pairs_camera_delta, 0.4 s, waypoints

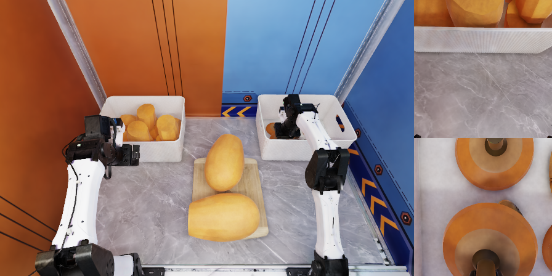R 343 -5 1043, 0 37 93, 100 -1 0, 14. L -283 61 774, 0 11 99, 100 0 0, 93. Camera 873, -1 -65 -76

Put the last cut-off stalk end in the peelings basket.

R: position x=+6 y=+6 z=+16 rotation rx=+0.1 ry=+0.3 rz=+0.4 grip=+39 | L: position x=+0 y=+0 z=+0 rotation rx=-0.1 ry=-0.1 rz=-0.1 grip=+1
